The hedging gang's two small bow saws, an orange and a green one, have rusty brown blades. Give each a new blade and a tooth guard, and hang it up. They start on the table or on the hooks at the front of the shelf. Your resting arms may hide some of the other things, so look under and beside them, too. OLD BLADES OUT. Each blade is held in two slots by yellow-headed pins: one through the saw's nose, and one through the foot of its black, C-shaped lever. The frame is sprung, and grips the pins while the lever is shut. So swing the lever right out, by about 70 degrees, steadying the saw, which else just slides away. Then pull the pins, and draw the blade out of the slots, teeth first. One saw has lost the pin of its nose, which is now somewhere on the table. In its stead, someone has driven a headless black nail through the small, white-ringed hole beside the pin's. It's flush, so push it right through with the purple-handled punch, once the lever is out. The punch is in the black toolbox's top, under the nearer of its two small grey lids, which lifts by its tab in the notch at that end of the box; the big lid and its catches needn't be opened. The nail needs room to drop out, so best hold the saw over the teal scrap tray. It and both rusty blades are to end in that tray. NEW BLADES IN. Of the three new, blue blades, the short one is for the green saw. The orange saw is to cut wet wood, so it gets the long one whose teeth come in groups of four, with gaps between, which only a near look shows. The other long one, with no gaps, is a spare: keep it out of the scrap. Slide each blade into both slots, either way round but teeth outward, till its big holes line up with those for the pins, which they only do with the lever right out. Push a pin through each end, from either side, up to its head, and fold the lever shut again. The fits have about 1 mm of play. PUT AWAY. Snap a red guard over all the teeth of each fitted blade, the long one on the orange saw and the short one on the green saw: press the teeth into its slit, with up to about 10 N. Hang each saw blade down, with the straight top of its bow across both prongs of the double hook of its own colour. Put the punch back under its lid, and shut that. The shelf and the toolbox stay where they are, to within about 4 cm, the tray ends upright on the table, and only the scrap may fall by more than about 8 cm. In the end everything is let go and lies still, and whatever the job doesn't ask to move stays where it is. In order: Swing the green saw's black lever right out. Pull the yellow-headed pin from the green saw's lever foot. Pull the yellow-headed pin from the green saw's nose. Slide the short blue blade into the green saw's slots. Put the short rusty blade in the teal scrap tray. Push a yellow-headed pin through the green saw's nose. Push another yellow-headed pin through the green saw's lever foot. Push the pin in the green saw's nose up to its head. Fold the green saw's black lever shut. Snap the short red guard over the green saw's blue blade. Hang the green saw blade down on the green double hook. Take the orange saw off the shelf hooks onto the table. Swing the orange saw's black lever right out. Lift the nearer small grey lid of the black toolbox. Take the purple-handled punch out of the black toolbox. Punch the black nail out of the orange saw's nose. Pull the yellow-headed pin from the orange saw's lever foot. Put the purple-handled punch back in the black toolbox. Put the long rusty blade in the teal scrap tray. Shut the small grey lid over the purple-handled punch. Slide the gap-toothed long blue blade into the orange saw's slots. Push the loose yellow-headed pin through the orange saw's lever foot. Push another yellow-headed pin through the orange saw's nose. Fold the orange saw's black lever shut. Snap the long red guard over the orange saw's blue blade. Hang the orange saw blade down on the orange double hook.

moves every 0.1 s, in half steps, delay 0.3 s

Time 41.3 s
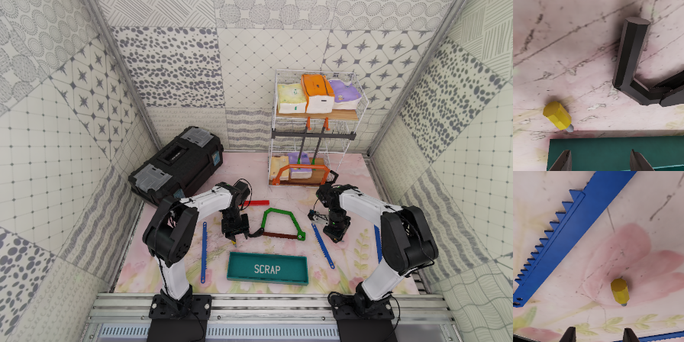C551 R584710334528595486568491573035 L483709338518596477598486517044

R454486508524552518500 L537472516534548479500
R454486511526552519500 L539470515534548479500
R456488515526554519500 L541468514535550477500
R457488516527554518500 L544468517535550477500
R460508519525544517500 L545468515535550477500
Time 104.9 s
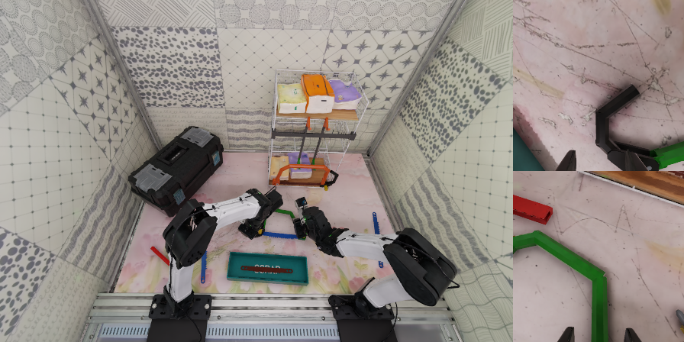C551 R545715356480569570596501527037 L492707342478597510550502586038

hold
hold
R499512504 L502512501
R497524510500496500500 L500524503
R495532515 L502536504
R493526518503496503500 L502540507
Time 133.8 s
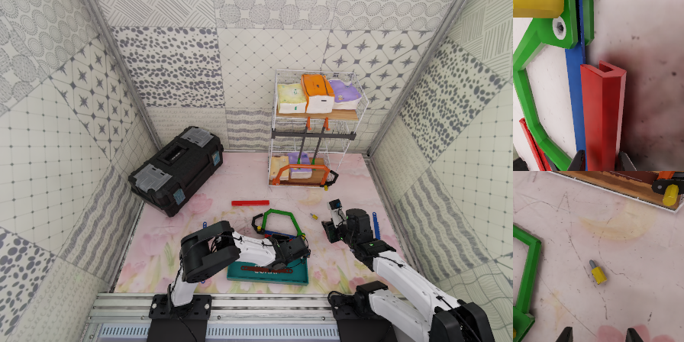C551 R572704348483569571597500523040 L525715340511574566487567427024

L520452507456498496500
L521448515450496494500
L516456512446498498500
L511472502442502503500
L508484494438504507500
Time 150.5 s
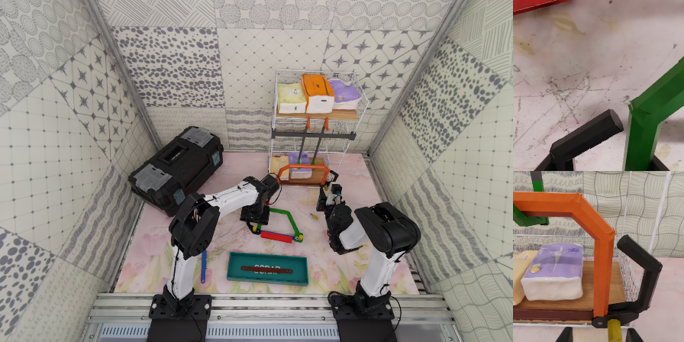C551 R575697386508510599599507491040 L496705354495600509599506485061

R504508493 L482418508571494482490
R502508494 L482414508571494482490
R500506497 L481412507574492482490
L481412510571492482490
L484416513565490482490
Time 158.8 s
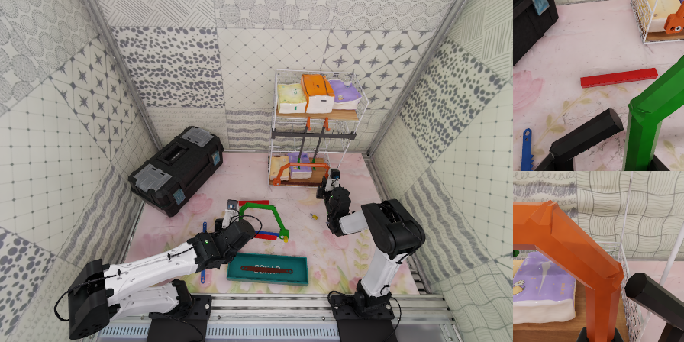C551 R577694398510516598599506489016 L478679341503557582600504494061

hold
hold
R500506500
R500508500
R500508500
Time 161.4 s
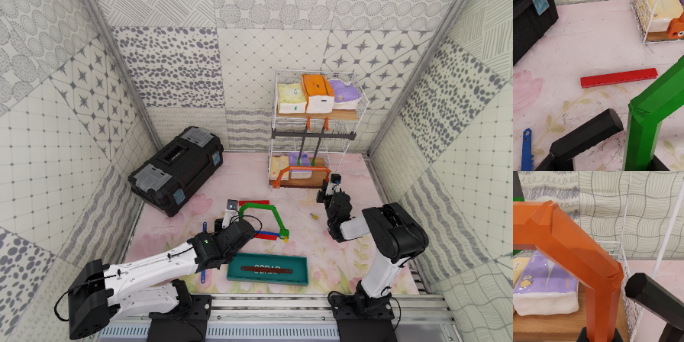C551 R576694392509515598599506490016 L478679341503557582600504494061

R499482409507502504490
R502480439507502504490
R493484465493504505490
R482492482476504506490
R467506480461502506490
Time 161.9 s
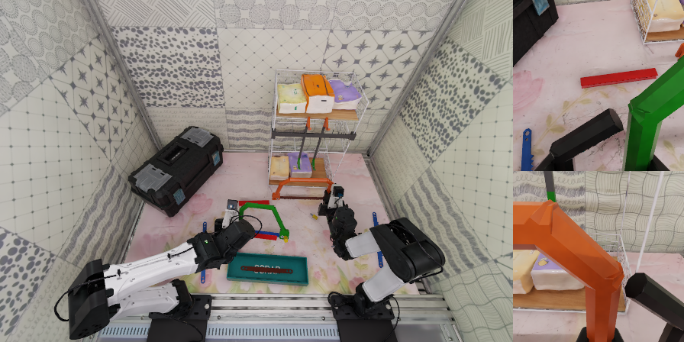C551 R574693377508515599599505491016 L478679341503557582600504494061

R465520483449502504490
R467544480439502500490
R471562472430504498490
R472564465429504497490
R473556461430504498490
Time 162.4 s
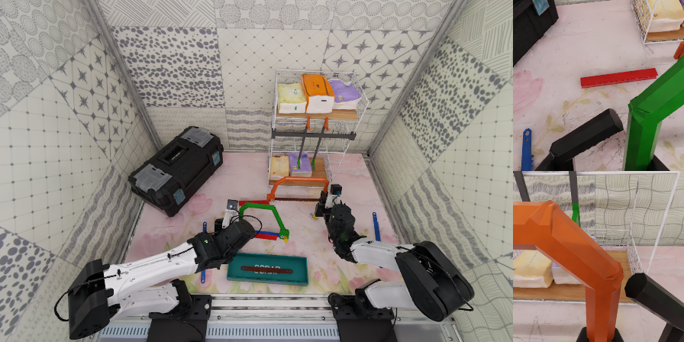C551 R567688373506525597599508492016 L478679341503557582600504494061

R474548459433504498490
R474548459433502498490
R471554457432500497490
R471554451430500498490
R469548447430500498490
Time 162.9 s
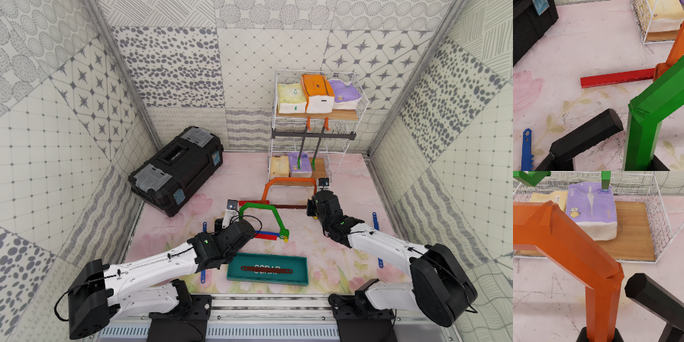C551 R559693369505558582599504491016 L478679341503557582600504494061

R468542446432500499490
R469538444433500498490
R470536443433500498490
R471536438432498497490
R474534435430498498490
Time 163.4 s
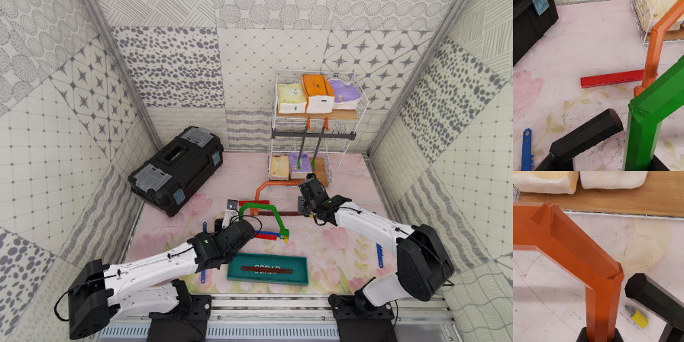C551 R551698365505582556600501491016 L478679341503557582600504494061

R481536436430498498490
R490540438429498497490
R501544440427498496490
R510548443427500496490
R519556445436500495490
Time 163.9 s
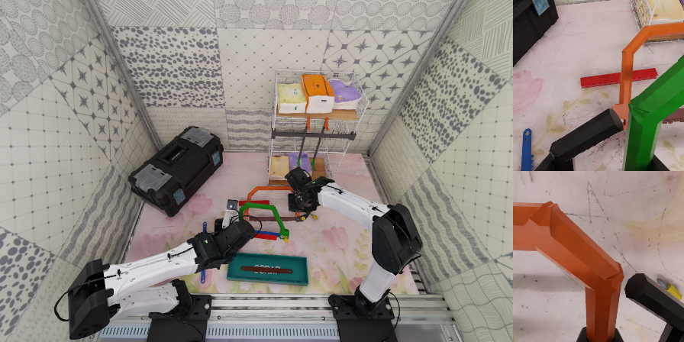C551 R542702361503596527600499493016 L478679341503557582600504494061

R523556446447498497490
R519538448460498497490
R516530453470496498490
R514526459476498498490
R517530462479498497490
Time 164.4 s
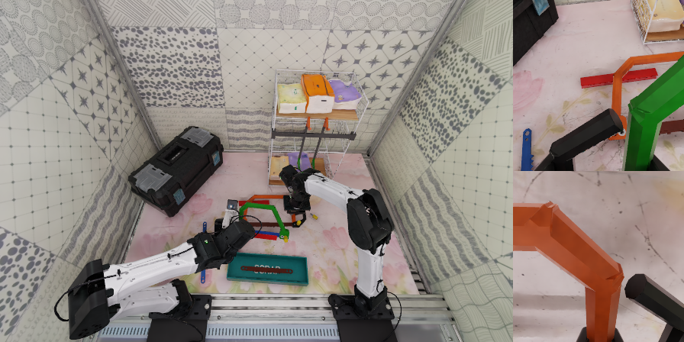C551 R540712359504600499600496493016 L478679341503557582600504494061

R518534460480498496490
R522534459478498495490
R521532460478498495490
R520530462480498496490
R521530460480498496490
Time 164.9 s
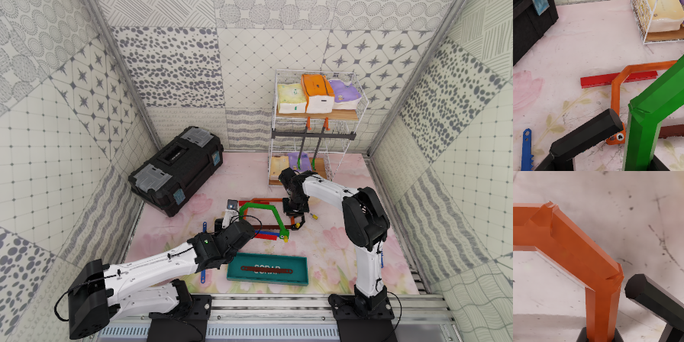C551 R539716359502600497600497494016 L478679341503557582600504494061

R522528459480500496490
R521522460478500495490
R521516460478500495490
R521512460478500495490
R521508460480500496490
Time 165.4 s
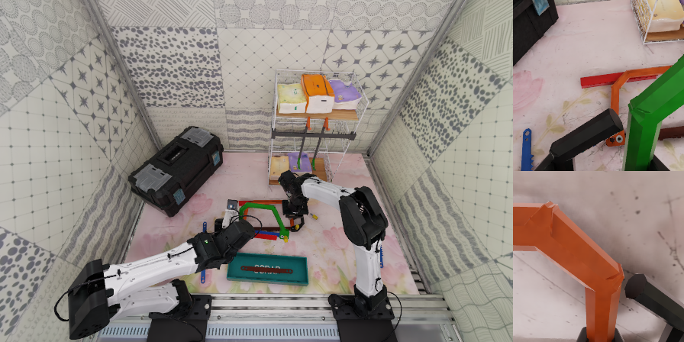C551 R539720359502600497600497494016 L478679341503557582600504494061

R521506460480500496490
R521508460480500496490
R521506460481498494490
R521506463482498493490
R517504467485498493490
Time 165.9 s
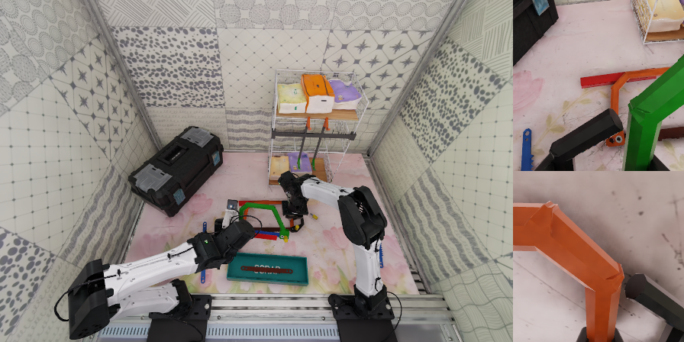C551 R539721358502600496600498494016 L478679341503557582600504494061

R518504470487498494490
R516504472488498492490
R517504475489498491490
R516504482494500492490
R505500504
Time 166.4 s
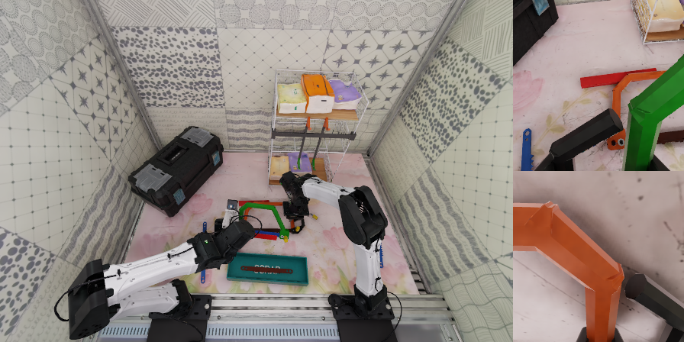C551 R540721356500600491600499494016 L478679341503557582600504494061

R493498518509502502490
R493498518509502502490
R493498518507502504490
R493498518507502504490
R493496515506500502490
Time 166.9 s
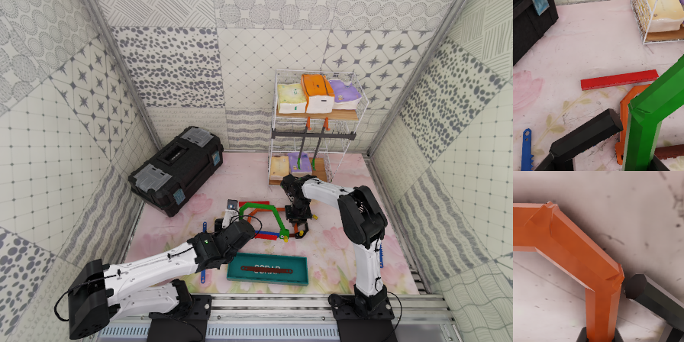C551 R543721351505599484600494495016 L478679341503557582600504494061

R491496511
R492496509
R493496508
R495496506
R495496506
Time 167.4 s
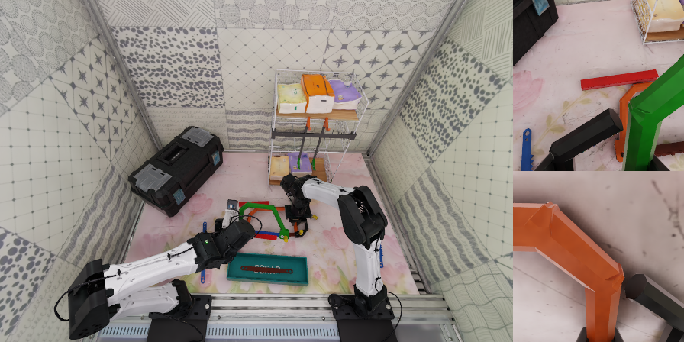C551 R543722353505599486600494495016 L478679341503557582600504494061

R495496506
R496496505
hold
hold
hold
R500502497500500500522
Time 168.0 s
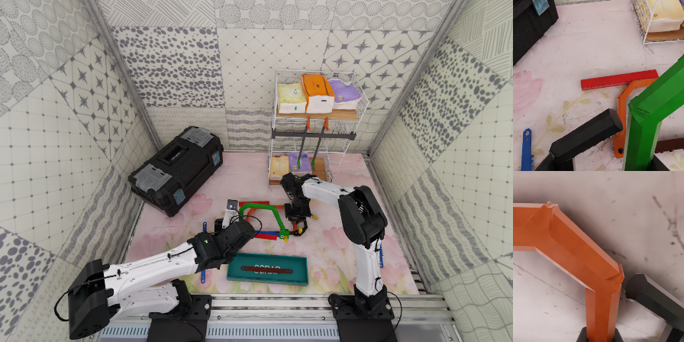C551 R542721354505599488600495495016 L478679341503557582600504494061

R500502497500500500522
R500502497500500500519
hold
R501484498
R501466498
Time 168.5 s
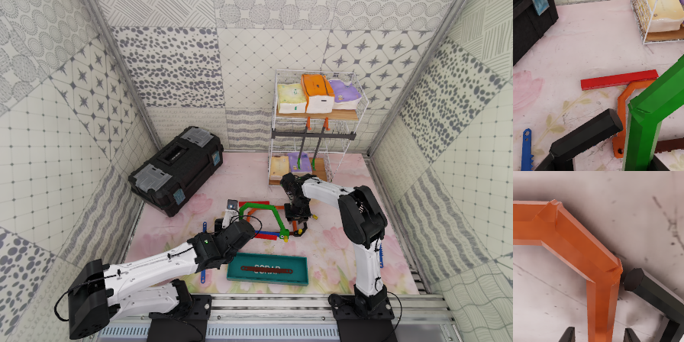C551 R542721354505599488600495495037 L478679341503557582600504494061

R505438497
R511414494
R535410477500508500500
R555414463500514500500
R573428452498518499500
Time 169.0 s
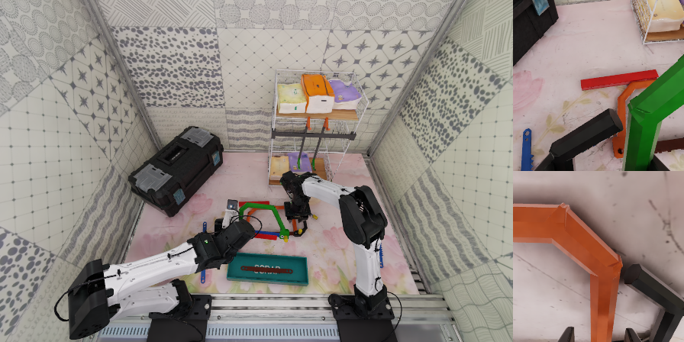C551 R542718355505599488600495495037 L478679341503557582600504494061

R584448443494522498500
R582460439493522496500
R580464437493520496500
R579460439494520498500 L514500512504500498490
R579460442496520499500 L529502522510500498490
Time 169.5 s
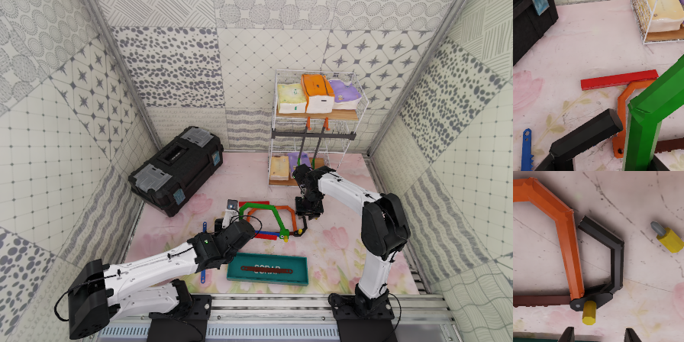C551 R551704350502599490599497485037 L478679341503557582600504494061

R581460440496520499500 L542500531515500497490
R555474452494512498500 L533496526515500497490
R554476449494510498500 L542488537522498495490
R558476447494512498500 L552486547528496495490
R572470438493514499500 L567492557532494493490
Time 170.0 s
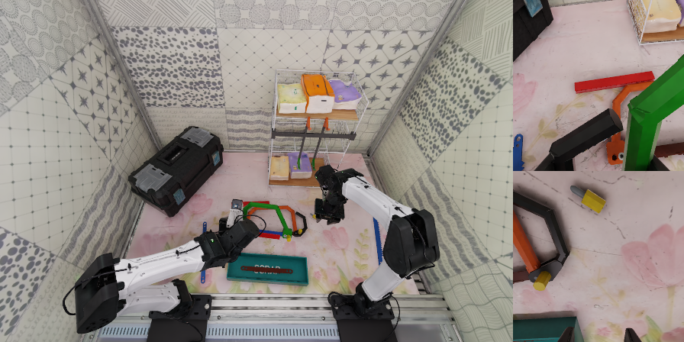C551 R565696343501599490595496470037 L482681343504555583600504493061

R556474450496510499500 L573488563535494493490
R530486462494502498500 L577474567539494489490
R509500471491496498500 L579464568541494486490
R505506475491494498500 L579460568543494484490
R503506479493494499500 L577462567543494484490
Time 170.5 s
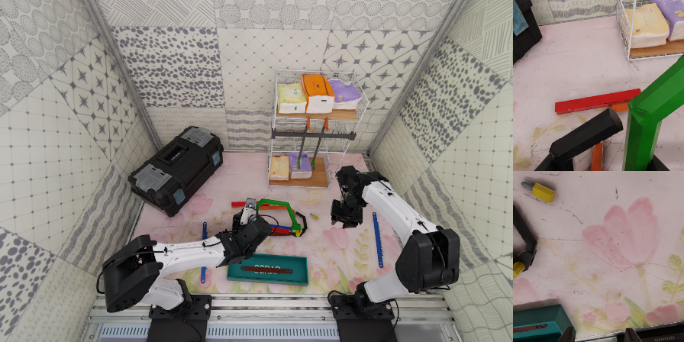C551 R575691338499599490591497460037 L491685350503547588599507493061

R504506480494494498500 L573464565541494486490
R503504484496496499500 L571464564541494486490
R502500489 L570464563541494486490
R501498496 L570464560540494484490
L564466558539494486490
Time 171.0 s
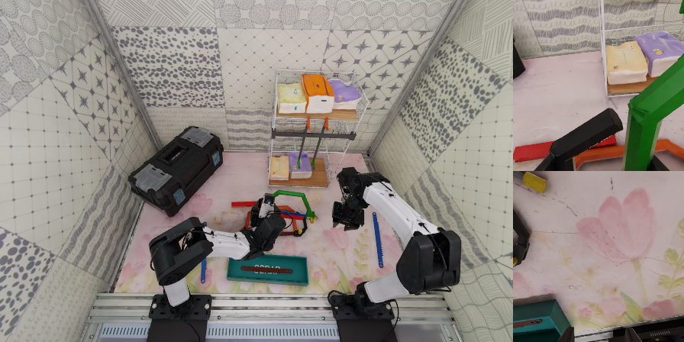C551 R576691335499599487592496461037 L509687363504527596600506495061

L554466554535496487490
L542470546530496489490
L529474540526496491490
L514478530521496491490
L502484528514498493490
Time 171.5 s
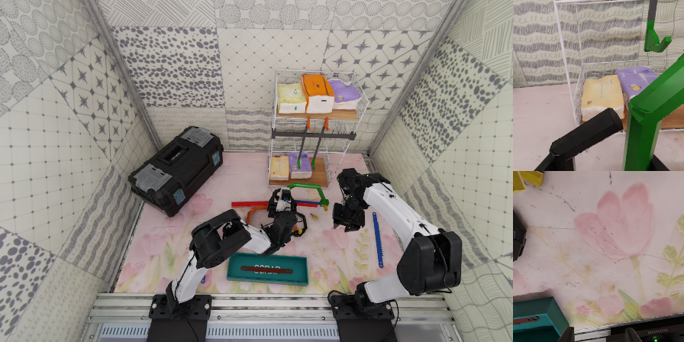C551 R576691334499599487592495462037 L524687374503507600600503496061

L495486530510498495490
L494490532505500497490
L495494530
L499502526
L505506522
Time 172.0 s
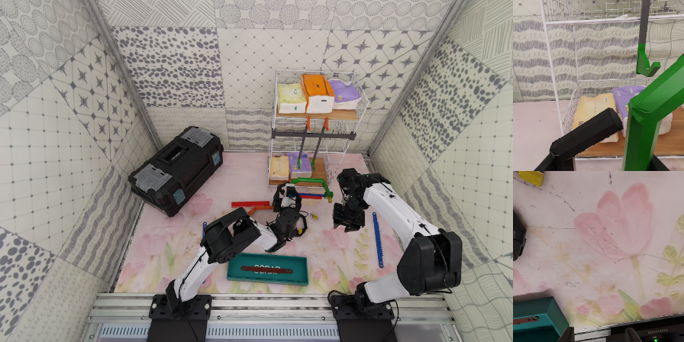C551 R576691334499599487592495462037 L528685379501498600600500499061

L507510522
L506512521
L504512517
L504512511
L503512508
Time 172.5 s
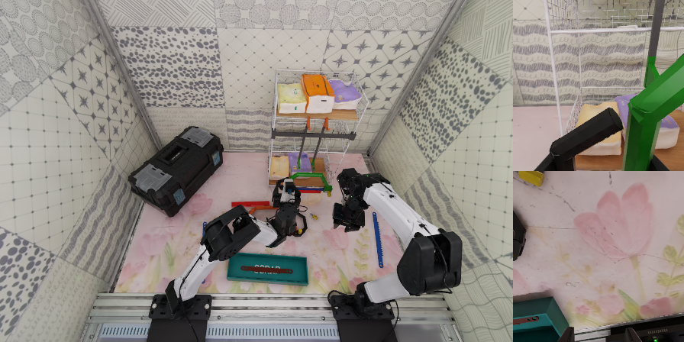C551 R576691334500599487592495462037 L527683383499496600600498501061

L505512507
L505512507
L503512505
L502508504
hold
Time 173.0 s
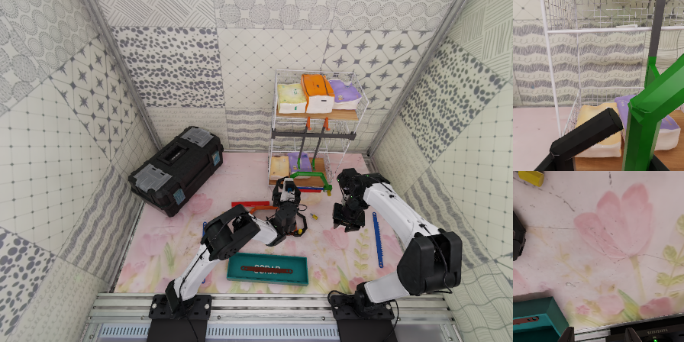C551 R576691334500599487592495462037 L527683384500496600600498500061

hold
hold
hold
hold
L499498507
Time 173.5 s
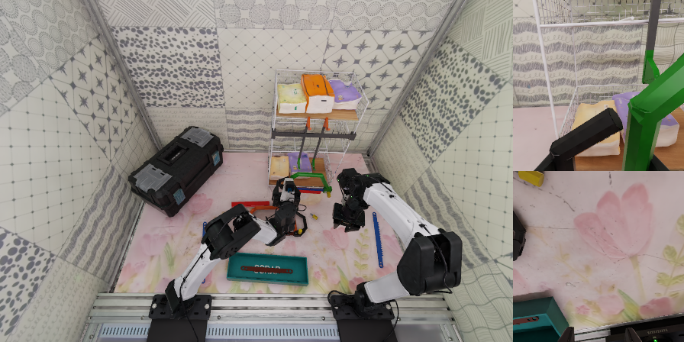C551 R576691334500599487592495462037 L528685385502497600600499498061

L498498517
L500498531
L500500540500498497490
L500502543
L502504541
L502504541
L503504542
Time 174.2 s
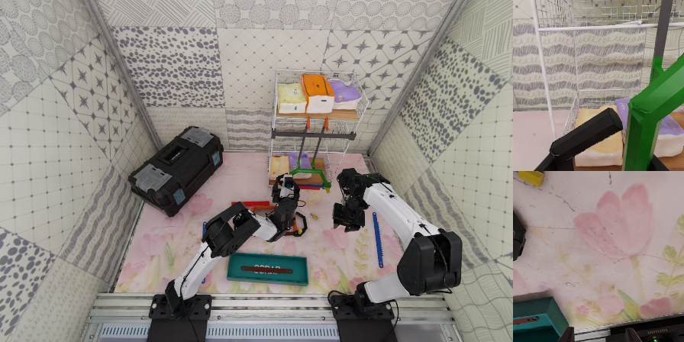C551 R576691334500599487592495462037 L527684390501496600600499499061

L504508535
L505514528
L505520515
L508524507
L506516502
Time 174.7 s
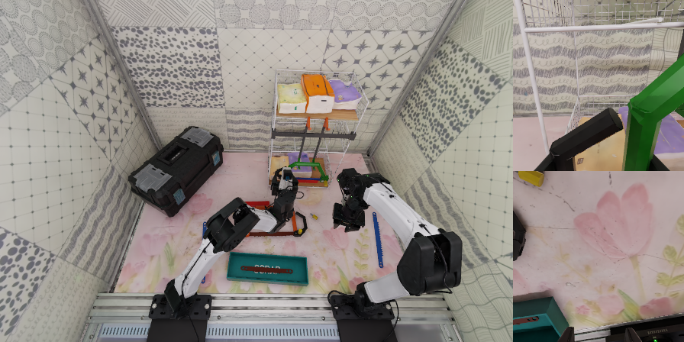C551 R576691334500599487592495462037 L527684397500496600600499500061

L504512501
L503506500
L502504501502500494490
L502508501502500494490
L502514501
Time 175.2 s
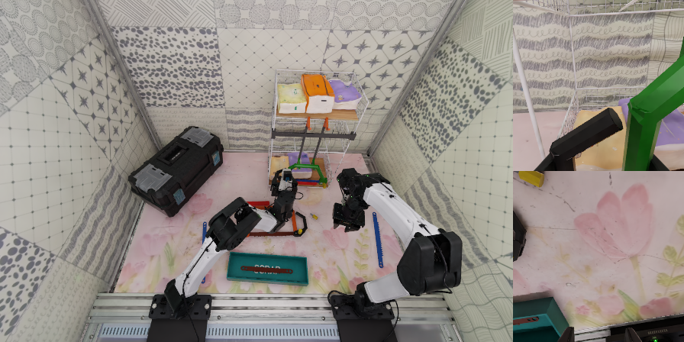C551 R576691334500599487592495462037 L527689399501498600600501499061

L502514501
L500512500
L500510500
L498510499
L498510499
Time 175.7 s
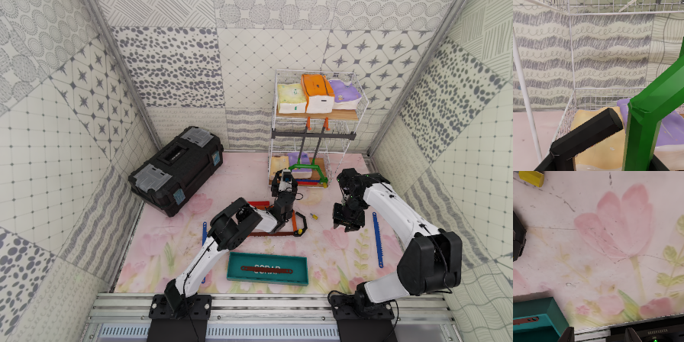C551 R576691334500599487592495462037 L528690400501496600600498499061

L498510499
L498510499
L500508500
L500508500
L500508500
L500508500
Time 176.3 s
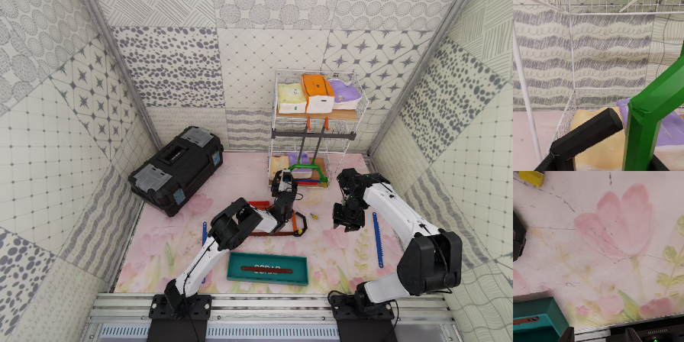C551 R576691334500599487592495462037 L528690400501496600600497499061

L500508500
L498508499
L498506499
L498506499
L498506499
L498506499
L498506499
L498506499
L498506499
L498506499
L498506499
L498506499
L498506499
L498506499
L498506499
L498506499499500502532
L498506499499500502532
L500504500499500502527
L502498501
L502494501
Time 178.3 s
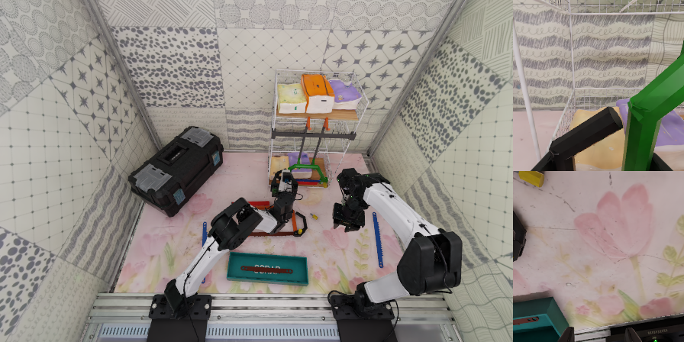C551 R576691334500599487592495462037 L528691399501496600600497499077

L502492501
L502492501
L502492501
L502494501
L502494501
L502494501
L502494501
L502494501
L503496487
L504500471
L503504450
L499510433500502503500
L500504421
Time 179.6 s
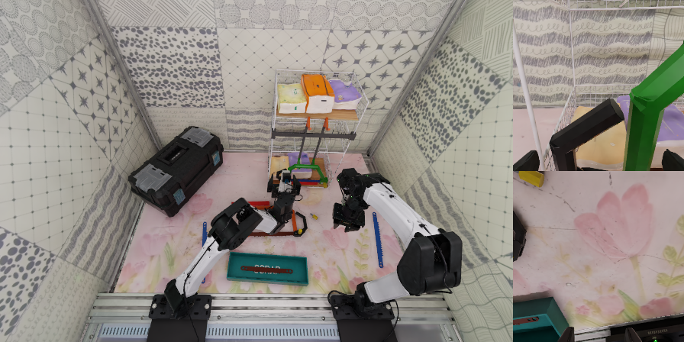C551 R576691334500599487592495462037 L527691399501497600600498499091

L497486421
L482470429497500495500
L468460433489500491500
L447460442478500492500
L436474445466500494500
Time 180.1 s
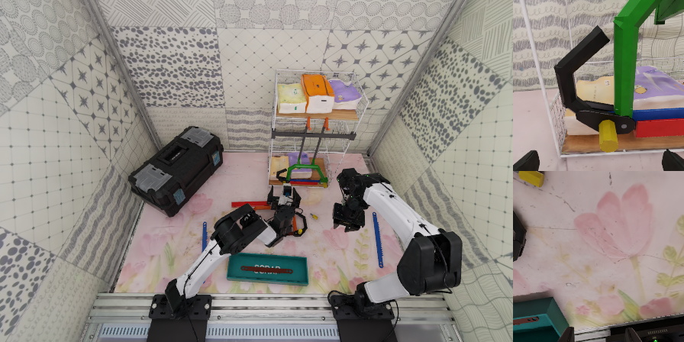C551 R576691334500599487592495462037 L527700387503501600600503497091

R484508513506494500500 L429496447456502499500
R467518527513488498500 L429516444449506504500
R449528544521480497500 L431532446448508505460
R442536558525478495500 L432540447448508508460
R451536560525482495500 L441540452455506509469
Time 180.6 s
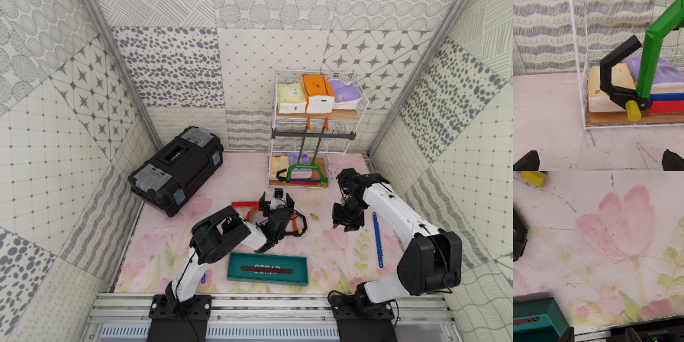C551 R575691335500599488593496464037 L517693376504516599600500496091

R448540566525484495500 L442538450455506509490
R448540569528482495500 L438536447455508509495
R450536565525484495500 L441530449459506507500
R448540566528482495500 L438526447458506506500
R447542571531480495500 L438528444457506508500
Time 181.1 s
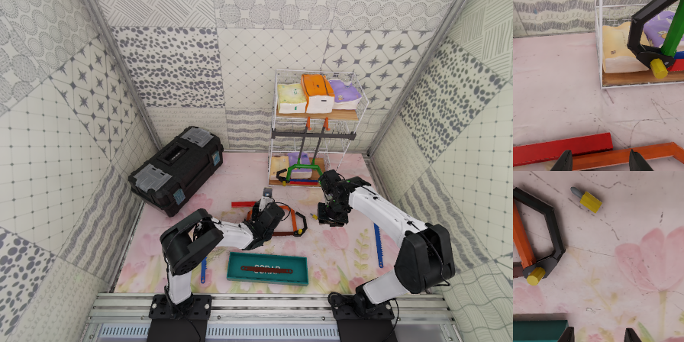C551 R565697342503600502598498478037 L507696370507541591600501492043

R452538565528480495500 L439528448459506507500
R467546554521486497500 L439528445458506509500
R482548540514494499500 L442530445459508507500
R491552529507498498500 L445530447461508509500
R493540523505498497500 L457522455471506506500
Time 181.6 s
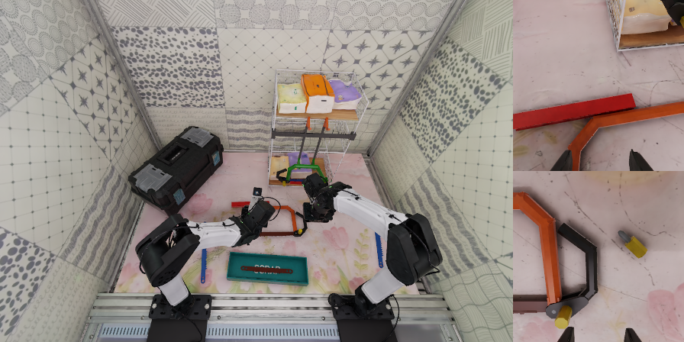C551 R556704351504598517600498491037 L498698364508560579599501489043

R493524520506498500500 L470526464479504506500
R494514516 L481528473486504504500
R497510513 L482526482490502502500
R497510510 L482526487493500502500
R499510507 L485526490
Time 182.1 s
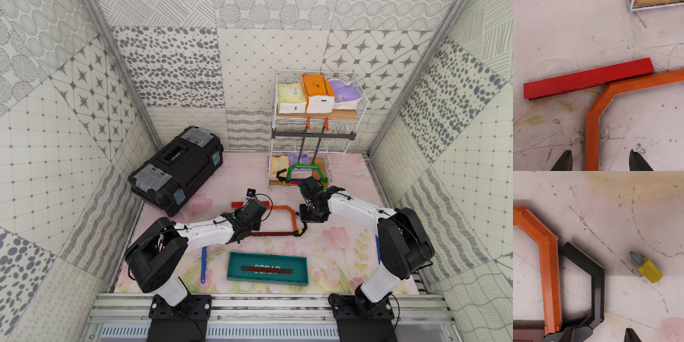C551 R554711354504598520600498492037 L492701359508573568599502486043

R499510507 L488528492
R500510506 L488530492
R502510504 L488522495
R502504501 L490514494
L491508495
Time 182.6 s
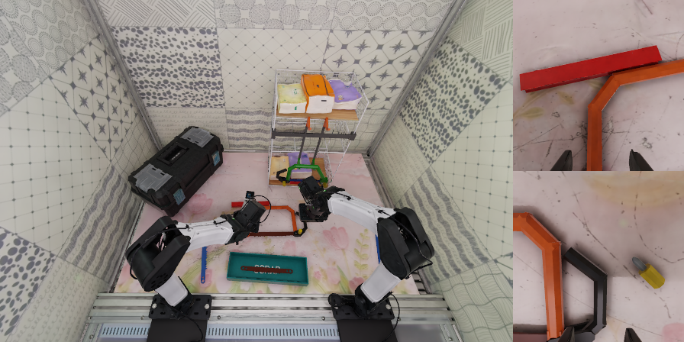C551 R554711355503598522600498493037 L490705359508575565599502486043

L491508492
L491510492
L489510491
L491506492
L495502496
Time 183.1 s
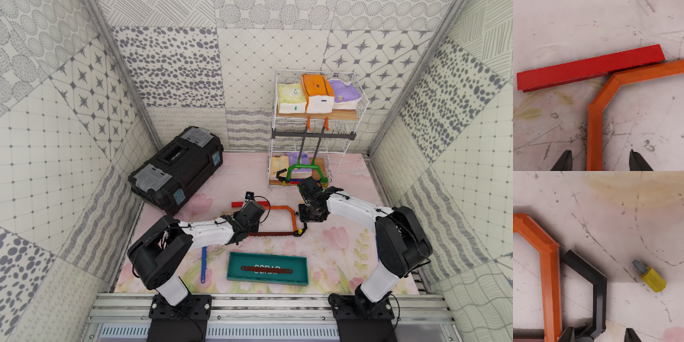C551 R554712355504598522600498493037 L490706359508575566599502486043

hold
L500496500
L500496500
L500496500
L500496500
L500496500
L500496500
L500496500
L500496500
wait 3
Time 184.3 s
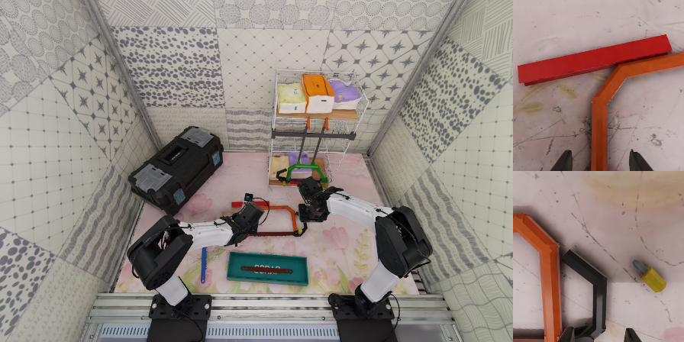C551 R554712355504598522600498493037 L489708358507576565599503486043

hold
R500512503 L499512504
R500526503 L501524508
R500536506 L501536514
R499542507 L504544514
R497534510 L502542510
R495526512 L503534508
